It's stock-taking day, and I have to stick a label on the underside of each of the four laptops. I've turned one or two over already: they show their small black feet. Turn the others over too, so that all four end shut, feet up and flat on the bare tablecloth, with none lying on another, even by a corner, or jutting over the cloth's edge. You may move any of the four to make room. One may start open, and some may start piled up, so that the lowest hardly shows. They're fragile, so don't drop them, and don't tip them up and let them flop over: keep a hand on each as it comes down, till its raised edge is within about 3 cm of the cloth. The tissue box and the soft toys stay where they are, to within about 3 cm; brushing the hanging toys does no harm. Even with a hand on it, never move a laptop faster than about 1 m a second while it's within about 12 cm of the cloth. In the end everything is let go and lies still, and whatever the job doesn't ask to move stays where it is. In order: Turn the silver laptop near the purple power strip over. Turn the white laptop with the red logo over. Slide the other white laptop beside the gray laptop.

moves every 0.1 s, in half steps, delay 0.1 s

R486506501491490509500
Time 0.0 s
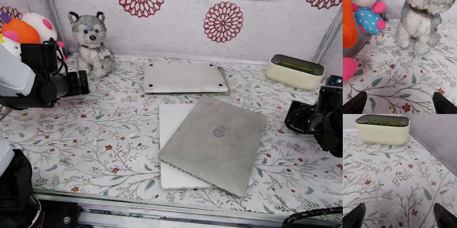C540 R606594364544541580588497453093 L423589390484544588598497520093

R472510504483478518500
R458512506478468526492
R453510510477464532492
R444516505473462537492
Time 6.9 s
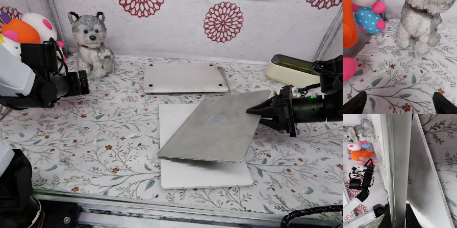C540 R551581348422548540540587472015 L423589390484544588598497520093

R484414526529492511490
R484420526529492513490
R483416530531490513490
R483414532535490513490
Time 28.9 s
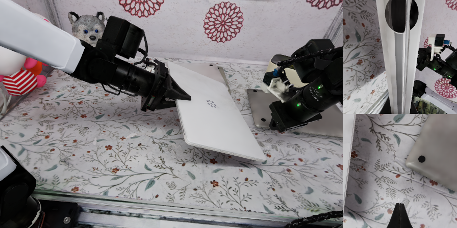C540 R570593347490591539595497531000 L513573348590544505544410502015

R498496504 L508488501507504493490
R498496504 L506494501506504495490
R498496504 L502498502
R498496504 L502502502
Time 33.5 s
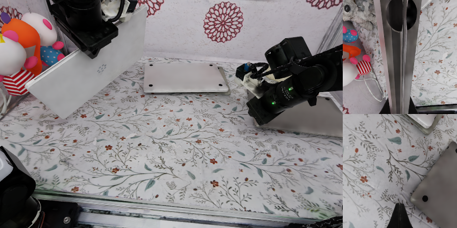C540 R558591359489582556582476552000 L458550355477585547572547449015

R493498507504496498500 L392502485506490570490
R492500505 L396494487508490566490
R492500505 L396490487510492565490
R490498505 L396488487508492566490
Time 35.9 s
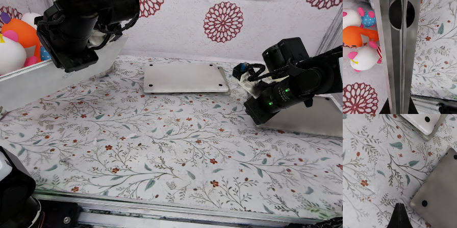C540 R557591361488581558580473554000 L442554353448571547552570452015

hold
hold
hold
hold
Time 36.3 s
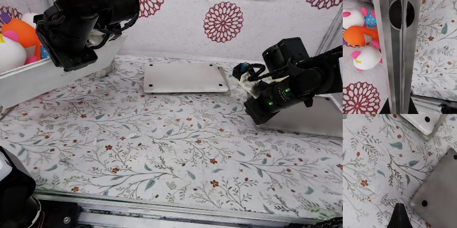C540 R557591361488581558580473554000 L441553353446570548551572453015

L498518504500490504490
L493534509501478508490
L489546511501468512490
L487554511501464514490
L485550507503462514490
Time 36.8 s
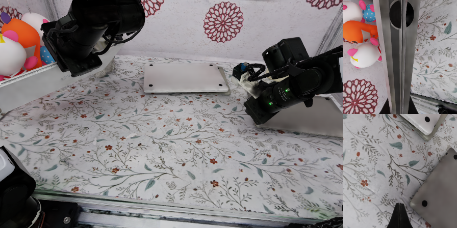C540 R557591361488581558580473554000 L441558355440568542552574457015

L480546506503460516490
L478542504504460518490
L476540502502460518490
L479536494501470516490
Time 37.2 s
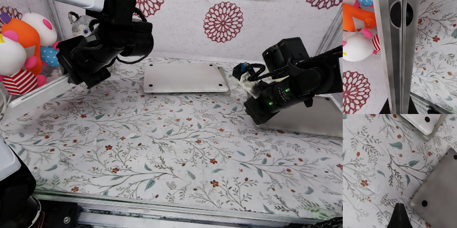C540 R557591361488581558580473554000 L440567358429563532555577469015

L483534489499482512490
L487526487497490510490
L486526483495496510490
L484524483491496511490
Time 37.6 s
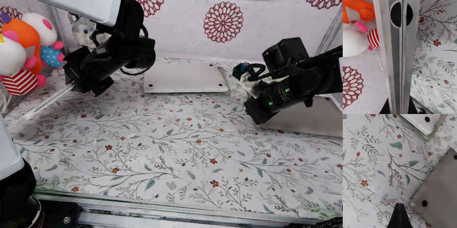C540 R557591361488581558580473554000 L439573359426561527557579478015

L484524481489498511490
L490538477484496505514
L495554470480494500507
L499554468478494500513
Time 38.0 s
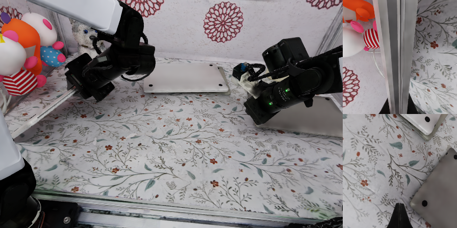C540 R557591361488581558580473554000 L439576359425560529556580479020

L509562461476492496500
L516574456476490496512
L522584452476490496509
L522596450475488494513
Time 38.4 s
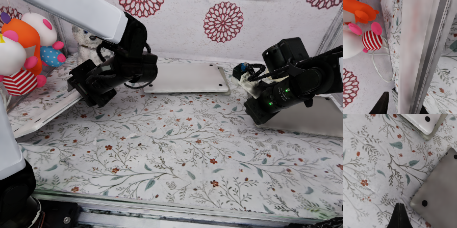C540 R557591361488581558580473554000 L440581359424558530554581479034

L517602448475486494508
L510604449475484492513
L505606447475484492509
L503594447473484490507
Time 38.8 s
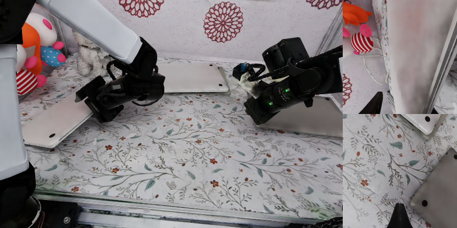C540 R557591361488581558580473554000 L443591359424557531552582479051

L503580446473484490500
L521560438473484490500
L540546428473484492500
L555538421471482495500
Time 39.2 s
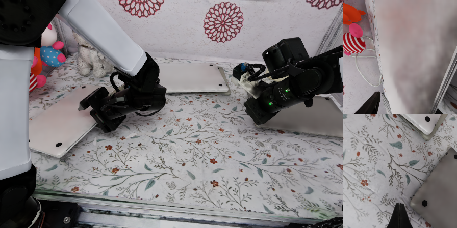C540 R557591361488581558580473554000 L445598358424556532552583480056

L563530416470480497500
R486494519505490490514 L551516417470478499500
R471490541510480477508 L539506416468476499500
R461486554515474471508 L523488422468476499500
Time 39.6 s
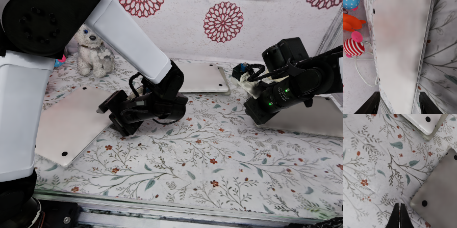C540 R556591361489581558578471555006 L458597357426556538553583481056

R458480566519472470500 L514470430470476499500
R467476561522478476500 L502468436470478501500
R467476559522480478506 L482458433471474493506
R465478557522480478506 L464446431473472486506
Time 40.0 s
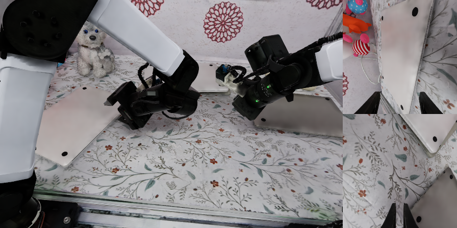C540 R551591367491579560565459564011 L463590357427555540554583484057

R459478558524478478500 L452436430476468480500
R468480549521484484500 L458462433473470484500
R468480549521486484506 L452474430472470482507
R464480549522486482506 L447482426472470480507
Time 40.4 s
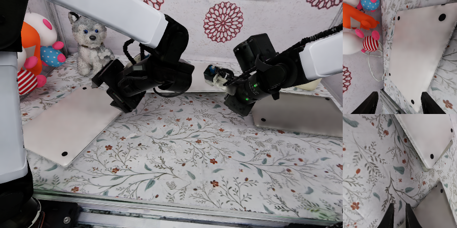C540 R546590371492576565553448567017 L459576357429558540561579492063

R457482554524482480500 L437472425478468474500
R464484547521486484500 L447486426474472478500
R460482552524486482506 L445498423476470474507
R453482556528484479506 L441512419477470472507
